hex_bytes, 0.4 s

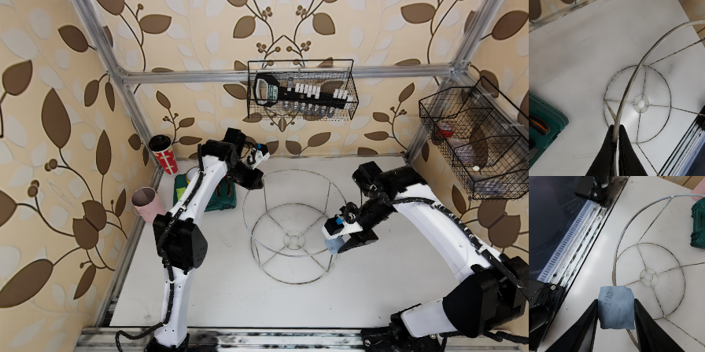R 166 654 332, -57 80 -18, -38 -6 92, 44. L -46 684 558, 48 85 20, 72 -26 -64, 4. Camera 879, -3 75 66, 100 4 0

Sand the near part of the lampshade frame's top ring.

8017E87FE80780480CFFF7FB7FA7FD800800800FFF
